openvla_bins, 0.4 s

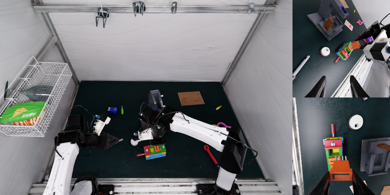R 38 216 778, -14 58 80, -16 -81 56, 37. L -154 198 732, 74 13 66, 66 4 -75, 46. Camera 877, 1 -64 -77

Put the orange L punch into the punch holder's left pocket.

127 128 130 129 129 127 65 122 138 137 167 127 165 126
